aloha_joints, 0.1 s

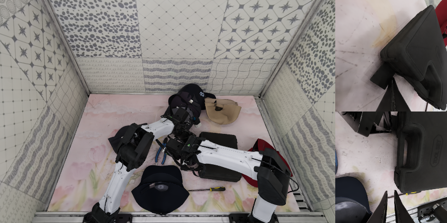R joints 59 104 80 -70 19 62, 213 -64 96, 24 -22 -95, -9 -97 21, 15. L joints -36 135 100 -32 36 2, 364 -87 26, -10 -68 -73, -69 -48 54, 0. Camera -109 69 884, 63 -1 -78, 0 -100 1
[-0.630, 2.351, 1.753, -0.558, 0.637, 0.036, 0.00, 1.022, 1.813, 1.399, -1.216, 0.336, 1.086, 0.16]

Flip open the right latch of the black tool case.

[-0.627, 2.387, 1.755, -0.529, 0.605, 0.033, 0.00, 1.018, 1.800, 1.406, -1.238, 0.357, 1.083, 0.15]
